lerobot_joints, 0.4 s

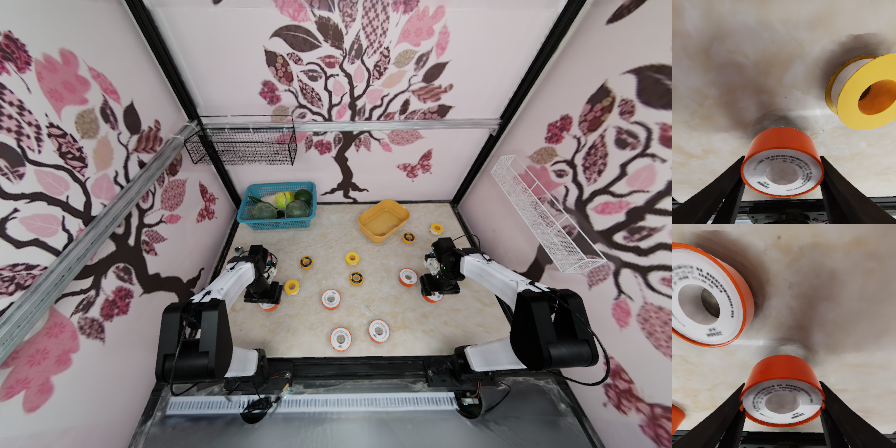R joints 3 87 51 -54 0 1, 239 -289 45, 0 1 -100, 4 -100 -1, 68. L joints 3 86 48 -55 1 7, 219 313 41, -4 0 -100, -8 -100 1, 68. Camera -57 63 797, 64 0 -77, -1 -100 -1
{"right_j1.pos": 2.9, "right_j2.pos": 87.1, "right_j3.pos": 50.7, "right_j4.pos": -53.9, "right_j5.pos": -0.4, "right_j6.pos": 0.7, "right_grip.pos": 77, "left_j1.pos": 3.5, "left_j2.pos": 85.7, "left_j3.pos": 48.3, "left_j4.pos": -55.4, "left_j5.pos": 0.8, "left_j6.pos": 7.1, "left_grip.pos": 77}

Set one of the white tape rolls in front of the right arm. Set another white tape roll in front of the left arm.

{"right_j1.pos": 2.7, "right_j2.pos": 87.4, "right_j3.pos": 50.7, "right_j4.pos": -54.0, "right_j5.pos": -0.1, "right_j6.pos": 0.0, "right_grip.pos": 70, "left_j1.pos": 3.3, "left_j2.pos": 84.9, "left_j3.pos": 48.6, "left_j4.pos": -54.4, "left_j5.pos": 0.4, "left_j6.pos": 7.6, "left_grip.pos": 71}
